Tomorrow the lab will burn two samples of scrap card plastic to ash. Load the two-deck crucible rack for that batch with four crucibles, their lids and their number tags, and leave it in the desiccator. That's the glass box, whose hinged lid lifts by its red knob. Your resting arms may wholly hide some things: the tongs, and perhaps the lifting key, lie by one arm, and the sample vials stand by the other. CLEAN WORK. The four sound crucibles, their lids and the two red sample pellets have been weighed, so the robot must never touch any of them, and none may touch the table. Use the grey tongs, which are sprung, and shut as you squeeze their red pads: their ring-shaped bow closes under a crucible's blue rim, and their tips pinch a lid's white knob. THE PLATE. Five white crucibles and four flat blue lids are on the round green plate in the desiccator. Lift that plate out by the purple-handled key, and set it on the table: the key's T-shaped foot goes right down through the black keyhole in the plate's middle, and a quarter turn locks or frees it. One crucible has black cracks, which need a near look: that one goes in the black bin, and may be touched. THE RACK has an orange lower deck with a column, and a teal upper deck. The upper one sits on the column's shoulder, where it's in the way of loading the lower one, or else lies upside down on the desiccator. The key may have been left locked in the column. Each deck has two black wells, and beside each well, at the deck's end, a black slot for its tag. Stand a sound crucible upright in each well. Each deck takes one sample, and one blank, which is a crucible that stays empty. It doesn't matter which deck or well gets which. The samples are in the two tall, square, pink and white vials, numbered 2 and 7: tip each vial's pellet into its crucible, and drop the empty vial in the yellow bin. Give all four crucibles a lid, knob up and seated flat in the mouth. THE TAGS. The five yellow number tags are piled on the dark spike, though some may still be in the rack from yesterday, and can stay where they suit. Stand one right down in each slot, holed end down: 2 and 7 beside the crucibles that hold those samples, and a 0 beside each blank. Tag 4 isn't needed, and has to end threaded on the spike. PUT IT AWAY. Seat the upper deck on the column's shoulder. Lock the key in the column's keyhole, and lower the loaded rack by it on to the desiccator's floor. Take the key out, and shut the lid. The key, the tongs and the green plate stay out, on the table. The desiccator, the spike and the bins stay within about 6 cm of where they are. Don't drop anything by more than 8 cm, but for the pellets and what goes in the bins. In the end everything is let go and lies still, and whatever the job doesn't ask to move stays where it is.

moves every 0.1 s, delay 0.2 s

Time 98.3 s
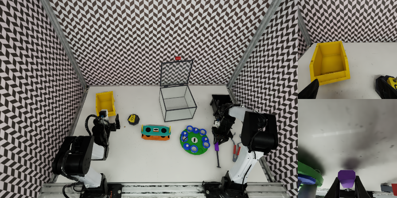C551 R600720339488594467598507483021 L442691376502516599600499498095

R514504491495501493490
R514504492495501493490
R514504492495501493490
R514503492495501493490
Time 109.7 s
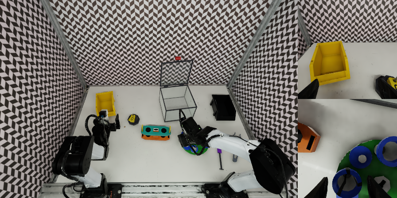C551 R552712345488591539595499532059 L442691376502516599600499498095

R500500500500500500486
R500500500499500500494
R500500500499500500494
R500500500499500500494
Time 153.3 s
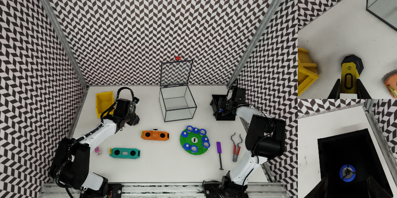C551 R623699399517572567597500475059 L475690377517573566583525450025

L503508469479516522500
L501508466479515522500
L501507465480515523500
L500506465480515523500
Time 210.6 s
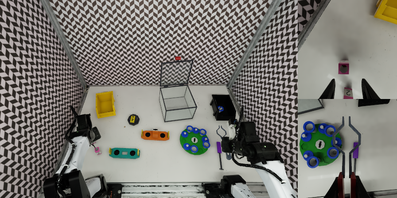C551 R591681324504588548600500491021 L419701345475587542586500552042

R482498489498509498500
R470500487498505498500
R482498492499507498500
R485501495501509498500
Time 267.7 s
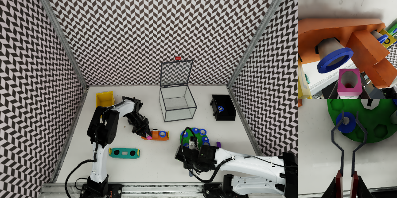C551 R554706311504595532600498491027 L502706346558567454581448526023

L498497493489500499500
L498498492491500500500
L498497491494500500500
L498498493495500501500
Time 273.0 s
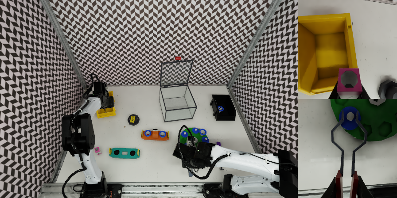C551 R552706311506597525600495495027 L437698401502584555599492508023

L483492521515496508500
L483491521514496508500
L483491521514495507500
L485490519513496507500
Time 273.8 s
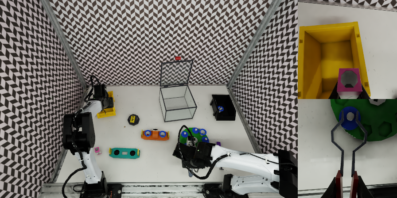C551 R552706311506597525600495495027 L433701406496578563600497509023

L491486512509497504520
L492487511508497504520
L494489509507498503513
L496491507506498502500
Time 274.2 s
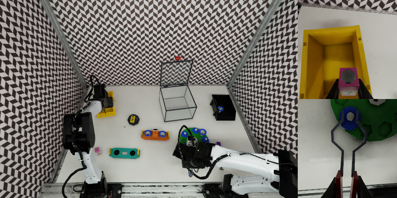C551 R552706311506597525600495495027 L432700407494576565599499511035

L498493504504499501500
L500495502
L501495501
L501496500
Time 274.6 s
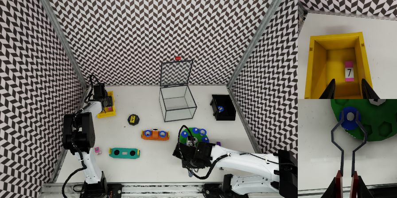C551 R552706311506597525600495495027 L430699409491573568599501512042

L501496500
L502497500
L501497500
L501497500
L501497500
L501497500
L501497500
L501497500
L501497500
L501497500
L501497500
L501498500
hold
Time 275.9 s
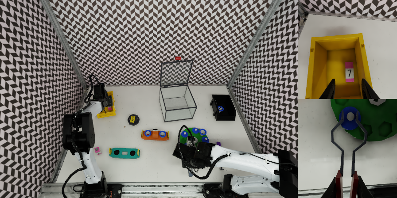C551 R552706311506597525600495495027 L430698409491572569599501513042

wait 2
R501503500
R501506500501499499500
R501506500
R503509499
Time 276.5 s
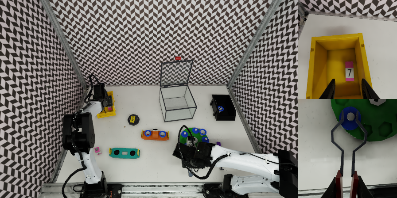C551 R552706311505597525600496495027 L430698409491572568599501513042

R506512498501500497500
R507512497500500496500
R507513497500499496500
R506513496500499496500
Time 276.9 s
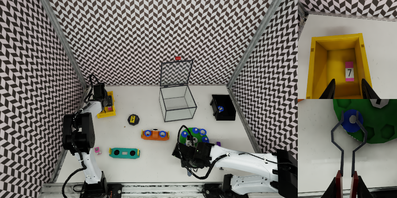C551 R551707312505596527600496495027 L430698409491572569599501513042

R506511496500499497500
R505509496500499497500
R505507496
R505506496
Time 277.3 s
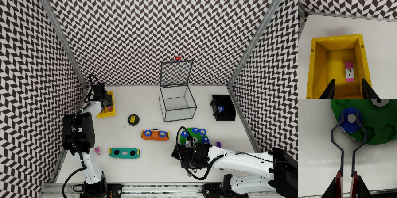C551 R552709312507596527600494495027 L430698409491572569599501513042

R506506495
R506507495
R505505496
R503503498
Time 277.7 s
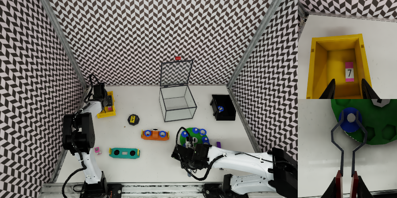C551 R552709312508596528600493496027 L430698409491572569599501513042

hold
hold
hold
hold
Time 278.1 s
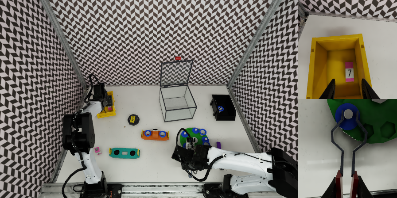C551 R553710311509596527600492496027 L430698409491572569599501513042

hold
R501500500500500500493
R500500500500500500493
R500500500500500500495
hold
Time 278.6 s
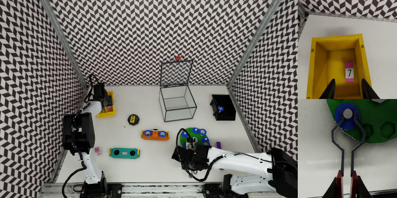C551 R553710311509596527600492496023 L430698409491572569599501513042

hold
hold
R500489500
R500479500
R497456501
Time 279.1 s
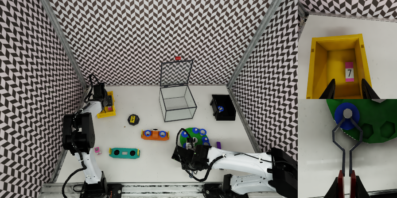C551 R553710311509596527600492496022 L430698409491572569599501513042

R493436503
R487426505
R487427504500500500500
R481437506499501498500
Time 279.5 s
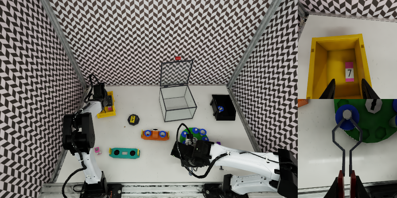C551 R550698312507596528600494496022 L430698409491572569599501513042

R475447508498501496500
R470463510498501496500
R469475510499500497500
R470482510
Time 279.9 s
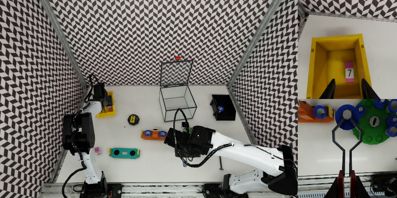C551 R539678316504596529600497495022 L430698409491572569599501513042

R480487506
R476491508500501500500
R473495510
R463497514501501501500
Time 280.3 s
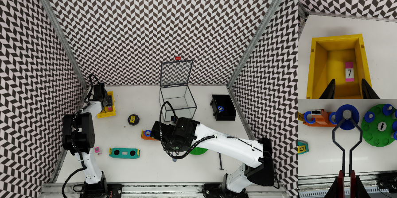C551 R529674320506596528600495496022 L430698409491572569599501513042

R471499511
R472503510
R470504511501500502500
R461507515501501503500
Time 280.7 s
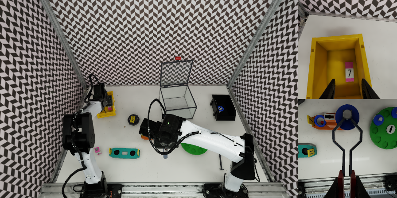C551 R519675324507596528600494495022 L430698409491572569599501513042

R470507511
R471511510501500503500
R470513510501500503500
R463517513502500505500
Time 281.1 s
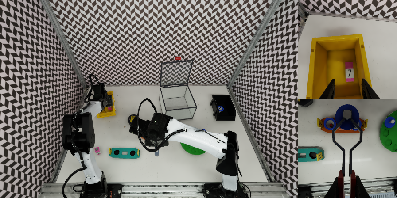C551 R510679327507596528600494495021 L430698409491572569599501513042

R469514511502500504500
R476519508502500503500
R480519507502501504500
R480520508502501504500
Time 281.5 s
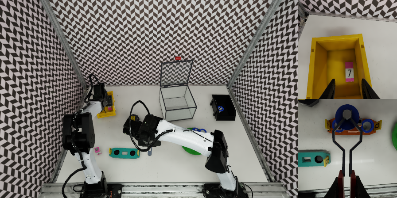C551 R502685330507596528600495495021 L430698409491572569599501513042

R483524507501501503500
R487522505
R491520503
R494515503
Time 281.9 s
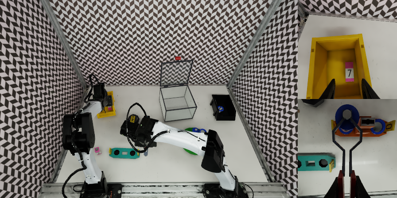C551 R497691332504595530600498494021 L430698409491572569599501513042

R496514502
R496513502
R496511502
R496511502
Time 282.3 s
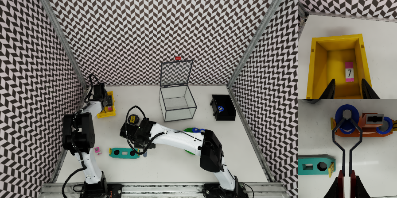C551 R496696332504595530600498494021 L430698409491572569599501513042

R498512501
R498510501
R498506501
R497503501
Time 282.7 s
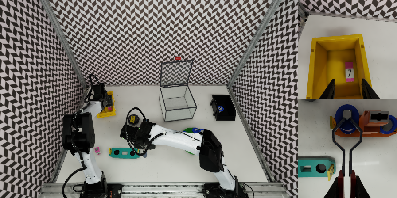C551 R496699332504595530600498494021 L430698409491572569599501513042

R498503501
R499503501
R499503501
R499503500
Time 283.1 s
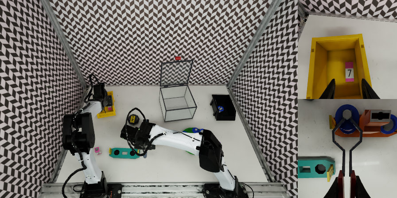C551 R496699332504595530600498494021 L430698409491572569599501513042

R500502500
R500502500
hold
hold
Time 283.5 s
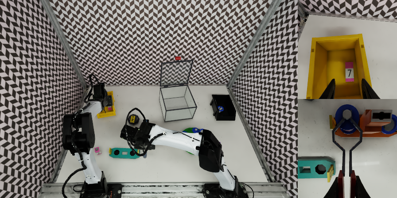C551 R496700332504595530600498494021 L430698409491572569599501513042

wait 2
R500503499
R501505498
R501507498
R501506497
R500505497
R500504497
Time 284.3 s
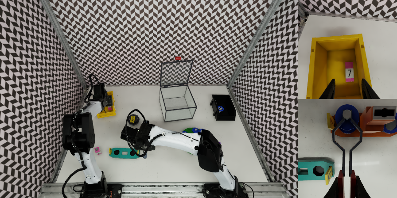C551 R496702332505595530600497493021 L430698409491572569599501513042

R498500497
R497497498
R497495499
R498495499
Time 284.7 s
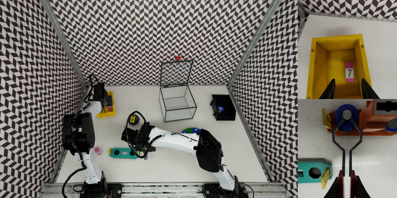C551 R497705332505595529600497493021 L430698409491572569599501513042

R499495498
R499495498
R499495499
R500496499
R500496500
R500496500
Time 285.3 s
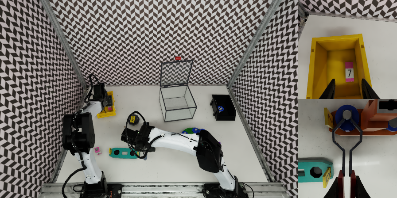C551 R496705331504595530600498494021 L430698409491572569599501513042

R499495500
R499494500
R499495500
R499495500
R500496500
R500497500
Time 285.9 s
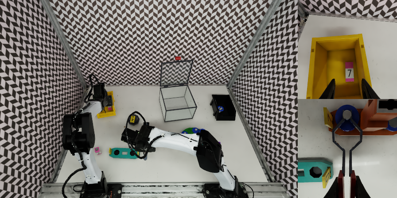C551 R496704331504595530600498494021 L430698409491572569599501513042

hold
hold
hold
R500504500
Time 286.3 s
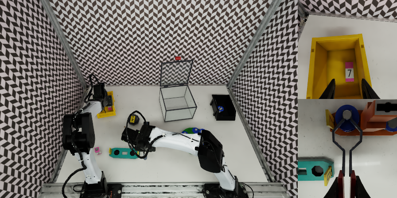C551 R496703331503595530600499494021 L430698409491572569599501513042

R500506500
R500508500
R500510500
R500509500
R500507500
R500505500
R500504500
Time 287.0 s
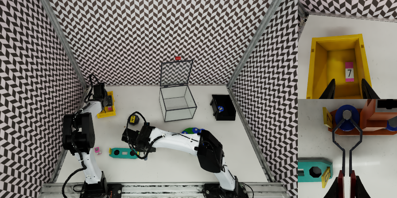C551 R497705331504595530600498494021 L430698409491572569599501513042

R500504500
R500504500
R500504499
R501504499
R501504500
R500503500
R500502500
R500502500
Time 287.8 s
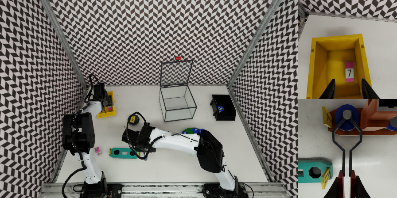C551 R497705331504595530600498494021 L430698409491572569599501513042

R500502500
R500502500
R500502500
R500502500
R500502500
R500502500
R500502500
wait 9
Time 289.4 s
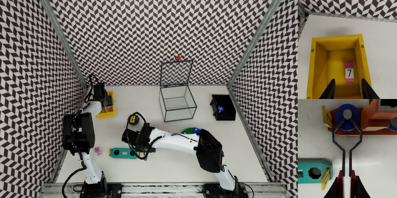C551 R497706331504595530600498494021 L430698409491572569599501513042

R500500500500500500506
R500500500500500500506
hold
hold
hold
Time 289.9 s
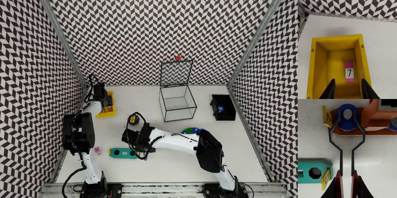C551 R496706331503595530600498494027 L430698409491572569599501513042

hold
R500490500
R500481500
R499472500
R499466500
R504453499
